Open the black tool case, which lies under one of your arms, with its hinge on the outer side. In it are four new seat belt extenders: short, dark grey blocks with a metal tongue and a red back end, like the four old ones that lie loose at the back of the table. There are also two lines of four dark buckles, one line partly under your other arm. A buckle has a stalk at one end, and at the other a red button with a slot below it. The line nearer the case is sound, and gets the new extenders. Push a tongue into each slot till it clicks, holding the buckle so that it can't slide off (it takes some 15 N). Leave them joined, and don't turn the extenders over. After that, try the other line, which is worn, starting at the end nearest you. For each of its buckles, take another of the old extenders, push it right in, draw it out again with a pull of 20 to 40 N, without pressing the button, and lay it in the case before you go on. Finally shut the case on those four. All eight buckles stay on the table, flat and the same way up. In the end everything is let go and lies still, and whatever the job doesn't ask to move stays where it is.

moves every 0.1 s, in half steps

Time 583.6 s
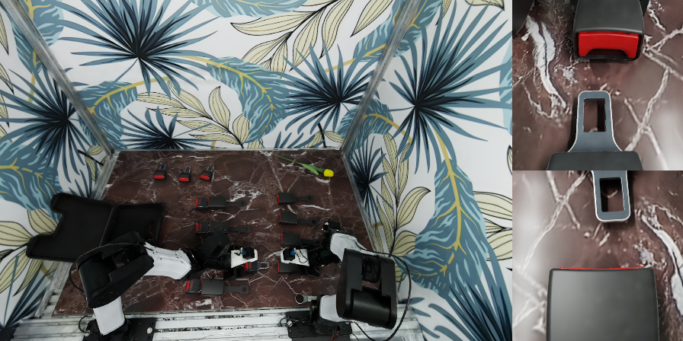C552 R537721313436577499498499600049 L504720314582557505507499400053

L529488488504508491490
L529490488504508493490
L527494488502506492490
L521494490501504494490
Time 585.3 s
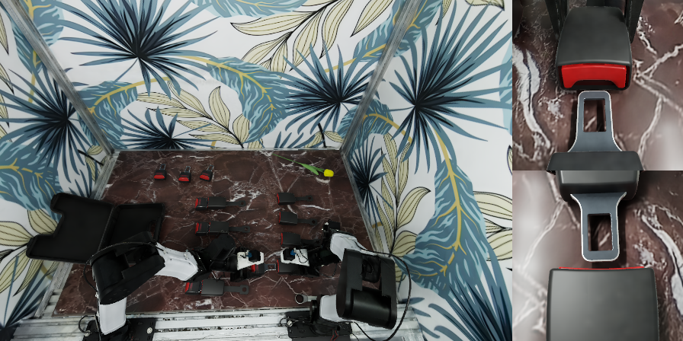C552 R537721313436577499498499600049 L510720312585553504504501400053

hold
L504506499497502505490
L509510496496504509490
L519506496497504505490
L524504495
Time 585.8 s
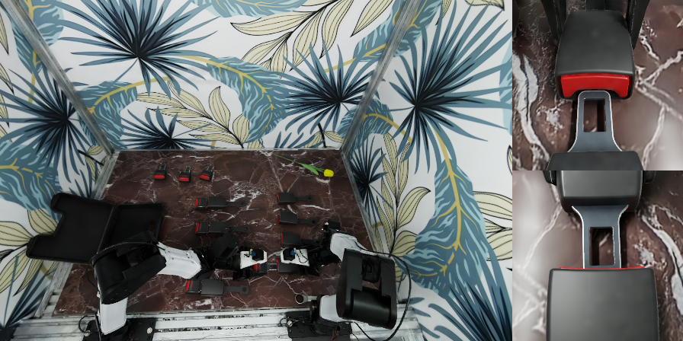C552 R537721313436577499498499600049 L512720312584554502503500400053

L523500499498502498490
L524496503
R495498497499500504490 L522488503502502492490
R489496493496500507490 L520480502504502491490
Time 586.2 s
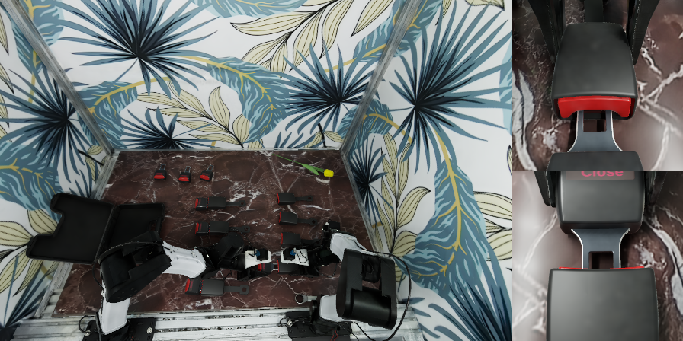C552 R537721313436577499498499600049 L516720313584554501502500400053

R483494486493500511490 L525468499507504485490
R476492480491500514490 L533454499511506480490
R469492475488500518490 L543438499512506474490
R464490467485500523490 L553422500516508467490
R460490458483504523490 L558416490516506465490
R458490450480506524490 L562412481515506462490
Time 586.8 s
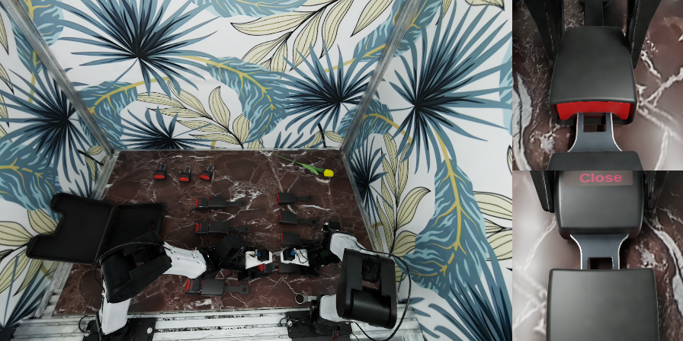C552 R536721313435576499498500600049 L517720312585553502502500400053

R460490460485496523490 L557414492516514465490
R471490481490486518490 L544422514519522469490
R472490479488498518490 L542420512515512469490
R473490467486512517490 L543418501513500468490
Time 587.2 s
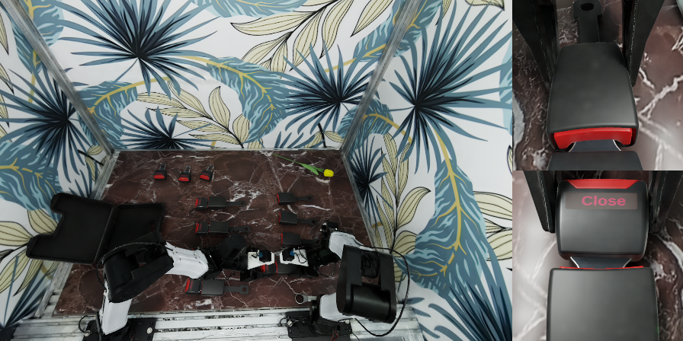C552 R535721312434575497496501600049 L518719311585552500500500400053

R471490467488502518490 L539422499515508469490
R470490477490488518490 L538426504519520471490
R470492479487492520490 L537424508517514471490
R473494473486502517490 L537424508513504470490
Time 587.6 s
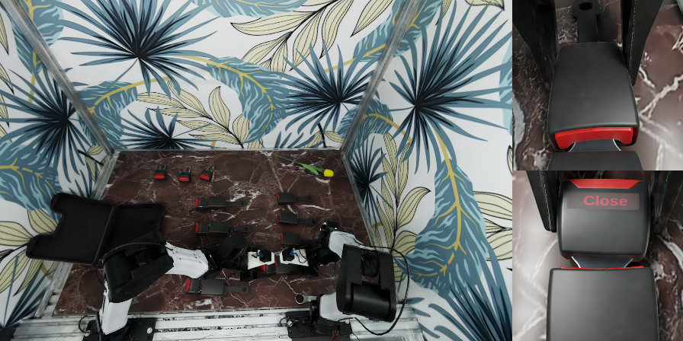C552 R536721312434575495495501600049 L518719312585552500499501400053

R482496478492506510490 L526444504509500477490
R489500483495506505490 L516460504505500485490
R496500489495504503490 L507472506506500491490
R500502492498504500490 L499482504503500495490
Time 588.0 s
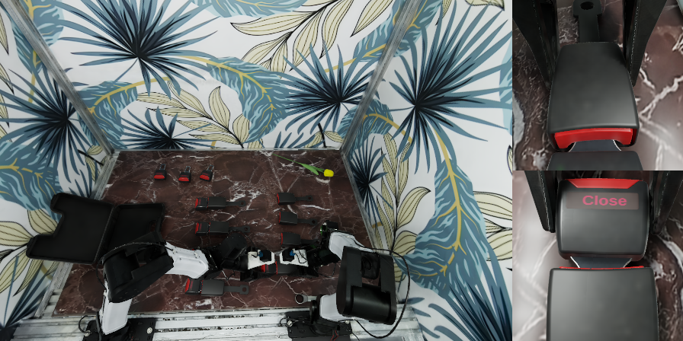C552 R536721312434575497496501600049 L518719312585552500500500400053

R501504494 L497486505
R505504497500502498490 L495494505502498498490
R506504499501504496490 L492500506500498500490
R510504502501504494490 L490504506500496502490
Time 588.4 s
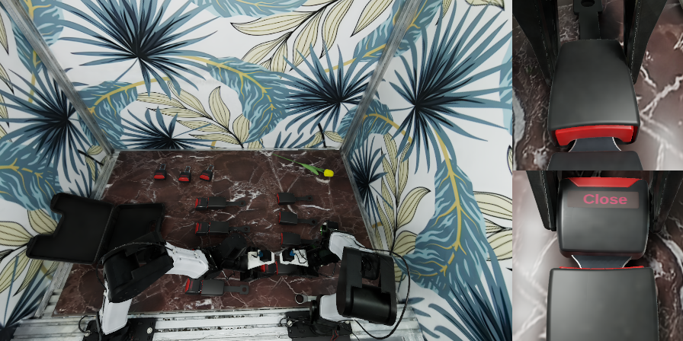C552 R536721313435576497495500600049 L518720312585553500500500400053

R511506505502504492490 L488508506499496504490
R513506507502504492490 L487514505497496505490
R516506510504504493490 L484520507496496509490
R516506510504504493490 L484522507496496509490
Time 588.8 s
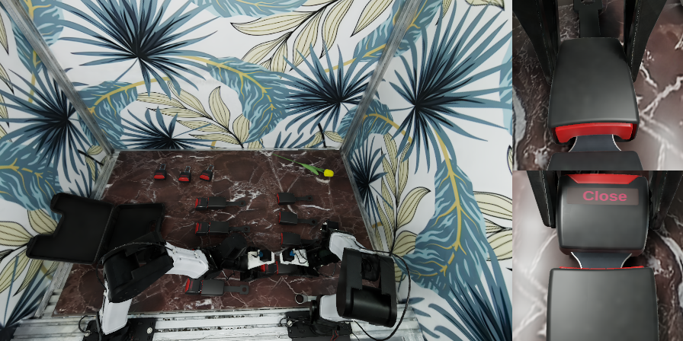C552 R536721313435576498496500600049 L518720312585553500501500400053

R516506510504504493490 L485520505496496509490
R514506509504502493490 L483520502496496509490
R513506507504502493490 L483522502496496509490
R513506507504502493490 L483520504496496507490
R512506509504502493490 L483520504496496507490
R512506509504502493490 L484520500496498507490
R510504508503502495490 L486520499496498507490
R510504508503502495490 L486520497496498507490
R510504508503502495490 L486520497496498507490
R509504506503502495490 L486518497494498507490
R509504506503502495490 L486520497494498507490
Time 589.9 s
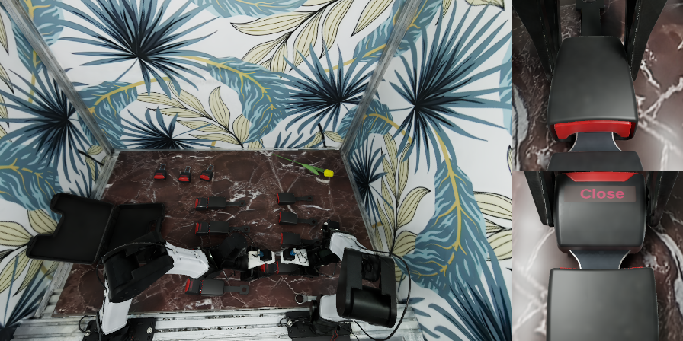C552 R537721313436576499497499600049 L518720312585553501501500400053

R509504506503502495490 L486518497494500507490
R509504504 L486518497496500507490
R507506504 L486518497496500507490
R507506504 L486518497496500507490
R507504504 L487518495496500507490
R508504502 L486518497496500507490
R508504502 L486518497496500507490
R508504502 L487518495496500507490
R508504502 L487518495496500507490
R508506502 L487518495494500507490
R531510509503500486490 L475534494491496514490
R552512514505500479490 L464552496487494522490
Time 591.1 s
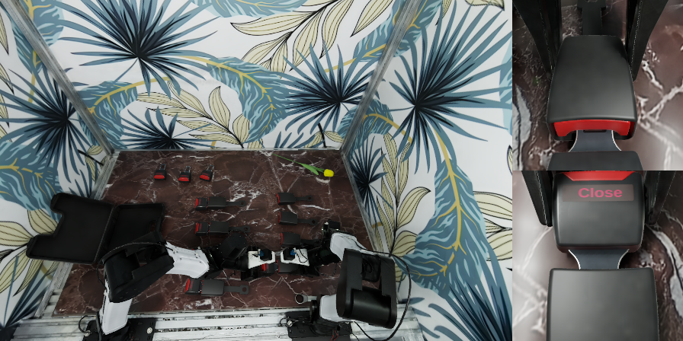C552 R537720314436577500498499600049 L519720312585553502502500400053

R564516518506500473490 L448568493483492529490
R568520524508498465490 L431584489480490536490
R566522525508498463490 L421590488479488540490
R568524527509498461490 L415594487478488542490
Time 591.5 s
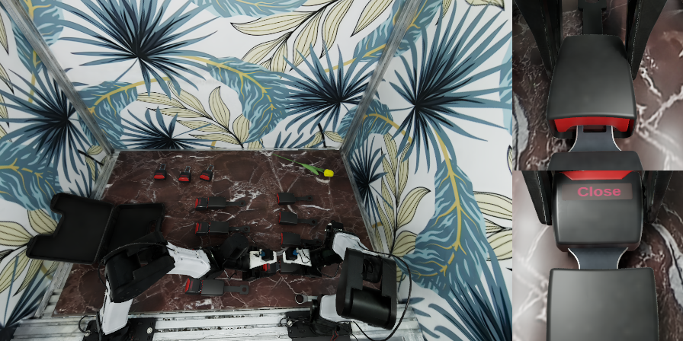C552 R539720313435576500499499600049 L520719312585552501501500400053

R566524525509506461490 L416592489480482543490
R566524525511514461490 L416594489482474543490
R566524527509498461490 L418590490479490540490
R550522525505478470490 L428578490476510536490
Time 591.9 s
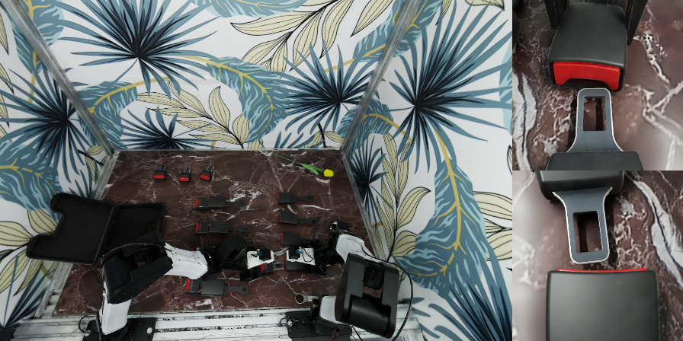C552 R545720316444583505503495600049 L517720313584555504505499400053

R524522512502486482490 L436584484480500536490
R512522494503506488490 L437588480483478537490
R496500481498502502490 L440566476489480530490
R486482480490490516490 L438544482490488524490
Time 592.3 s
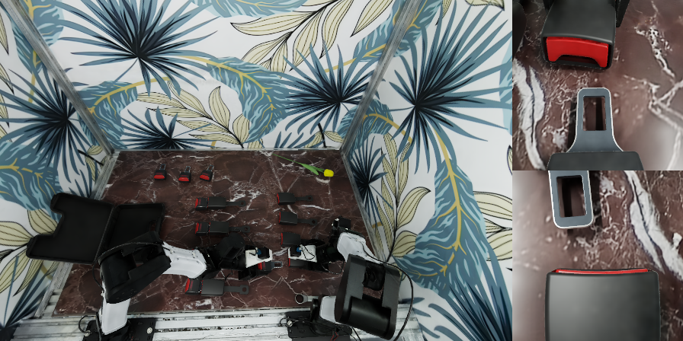C552 R548720319449585508503492600049 L515720314583556506507499400053

R474480478486486524490 L443522481490500516490
R461476473485488529490 L453500479492508508490
R448478468487490530490 L463480483493510505490
R445478469490494528490 L475462484496510501490
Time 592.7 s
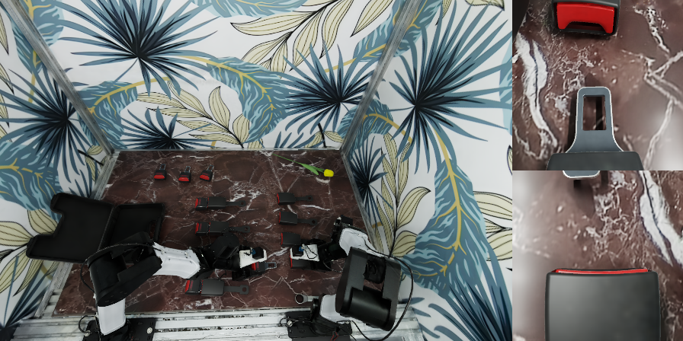C552 R549720318448585504499495600049 L509720313580559505508497400053

R446480476491496529490 L485452484498510498490
R448480478491498529490 L495442487502510490490
R448480476491498529490 L506434491505510485490
R448482476492498527490 L513428497508510481490
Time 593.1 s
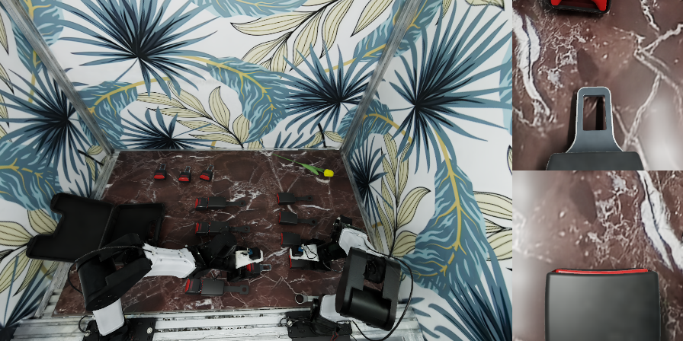C552 R548719318447585503498495600049 L505720311577564502508494400053

R448482476492498527490 L518422500511510478490
R443482473491498529490 L522424503512510476490
R441482472491498529490 L523424505514510472490
R439482470491500531490 L523428505515510471490
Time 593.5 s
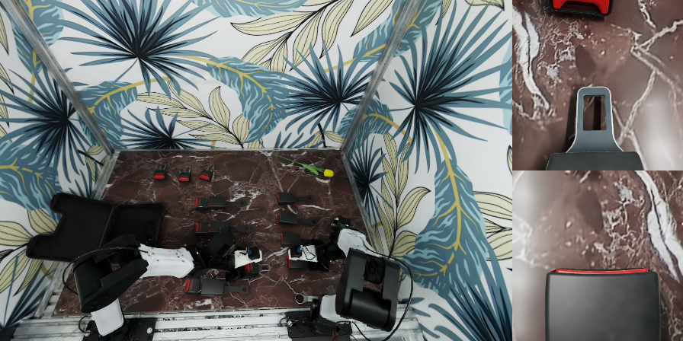C552 R546719317446584502497496600049 L504719311576565501508493401053

R442482475491500529490 L525430506515510471490
R450482478492502527490 L529424509518510467490
R453482481492500527490 L530422511518510465490
R457482482492500525490 L530422511518510467490
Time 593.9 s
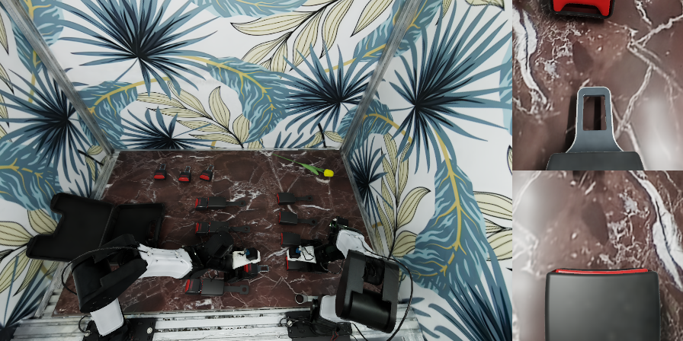C552 R545719316445583502498496600049 L504719311578563501506493400053

R457482482494500525490 L530428511517510471490
R457482482492500525490 L527436508514508474490
R461484481493500523490 L525442508514508476490
R468484487493502521490 L525442508514506476490
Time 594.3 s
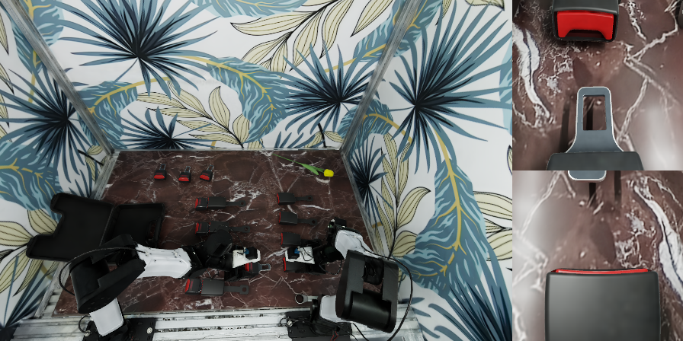C552 R542719314440580500497498600049 L505716311581559501504495400053

R477486491496502516490 L523448509513504480490
R484490496497502512490 L517464506509504486490
R492494498499502506490 L509482504506502491490
R496498499 L506494501
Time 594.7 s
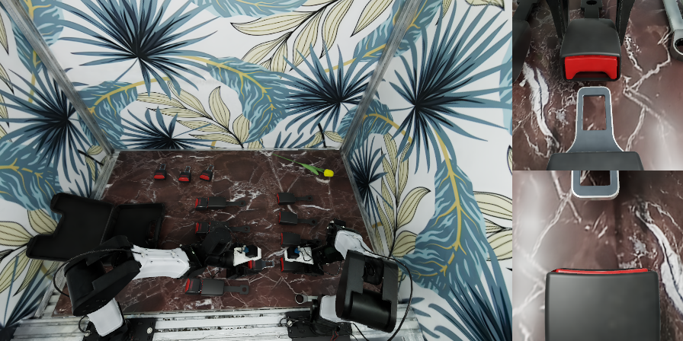C552 R540717314436577499498499600049 L507710312585552501502500400053

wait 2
L498506500
L498506500
L498506500
L498506500
L498506500
L498506500
L498506500
L498506500
R498508502 L484486500495484503490
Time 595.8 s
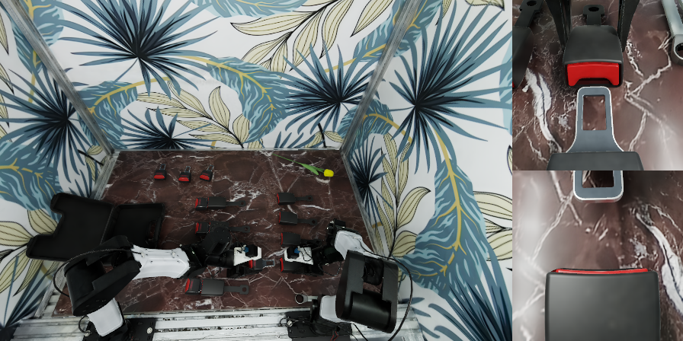C552 R539717313435576499499500600049 L507710312586552502502500400053

R492516500 L467466501493468505490
R487522501 L444450512491454504490
R487524503 L434438522493446503490
R492518506 L452460522493458503490
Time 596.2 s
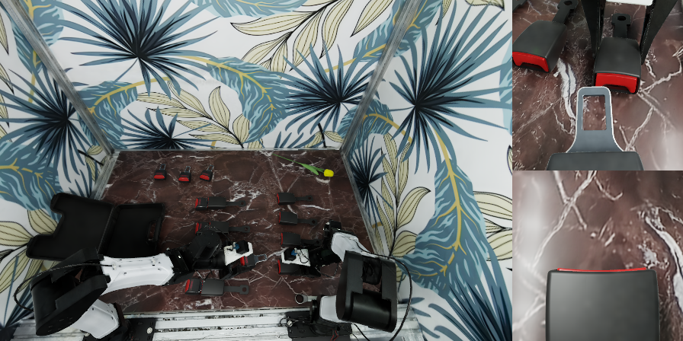C552 R537719313436577498497500600049 L500701313584552517520499402053

R496512507 L441484526490458506490
R500508508 L430496529488458510490
R501506506 L422498528490460510490
R501506504502500502518 L418488537492456506490
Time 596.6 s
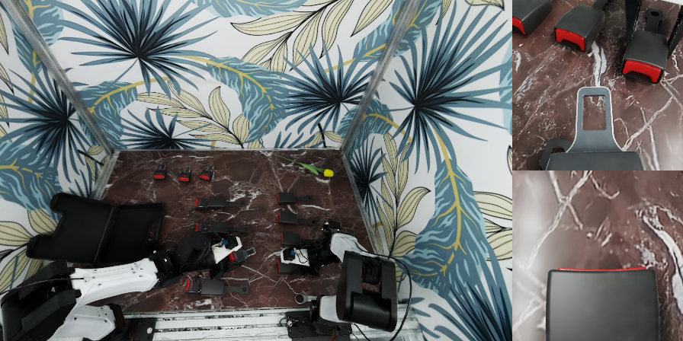C552 R537720313436577499498499600049 L490699315579554528537496407053

R499506504502500502518 L413490540493454505490
R499504504502500502516 L423500534490458506490
R502504502 L419504533490458506490
R504504501 L416504535490456506490
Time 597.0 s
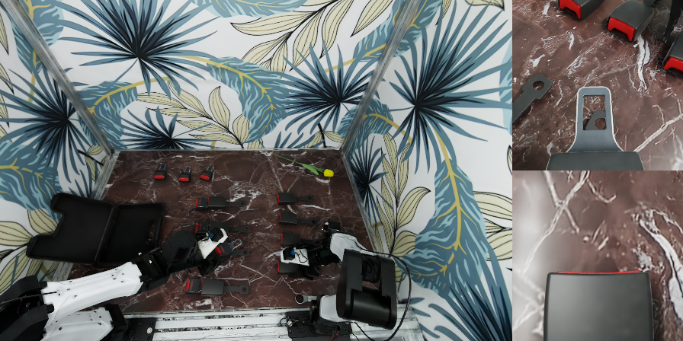C552 R537720314435576500498499600065 L479697320572556541553493416053

R504504499 L424506528490460506490
R502502498 L421506531490458506490
L417506533490456506490
L422510528492460506490
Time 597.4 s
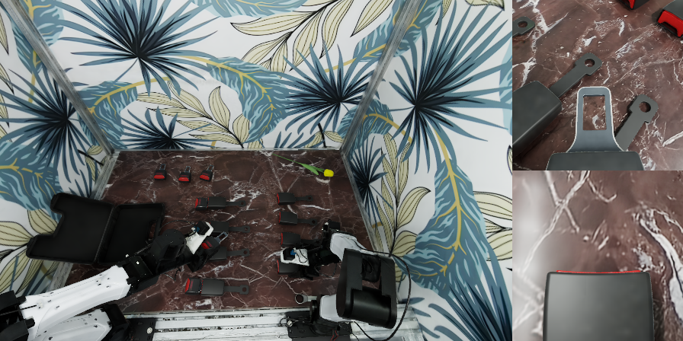C552 R537720314435576500498499600065 L468697324562559552568491427053

R509474498 L418508529492458506490
R516448500 L414508528492456506490
R518440500 L420508527493460505490
R526430514 L416508526493458505490
